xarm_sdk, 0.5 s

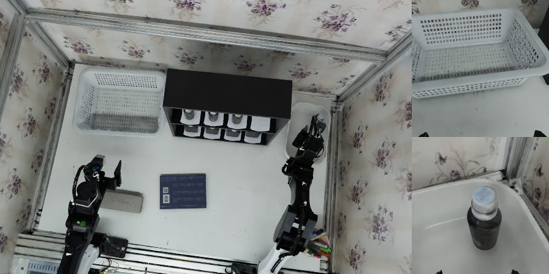R 583 -413 79, 83 -25 -51, -29 -96 0, 48. L 297 301 195, 91 0 -42, 0 -100 0, 74. Camera 157 -62 1481, 22 4 -97, 20 -98 1
right.set_servo_cartesian([583.4, -413.2, 78.8, 179.5, -59.6, -16.1])
right.set_gripper_position(425)
left.set_servo_cartesian([296.9, 300.8, 195.0, 179.7, -65.1, 0.3])
left.set_gripper_position(665)

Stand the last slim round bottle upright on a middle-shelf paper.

right.set_servo_cartesian([594.5, -421.0, 75.8, 179.9, -60.1, -18.8])
right.set_gripper_position(420)
left.set_servo_cartesian([296.9, 300.7, 195.0, 179.7, -65.1, 0.3])
left.set_gripper_position(662)
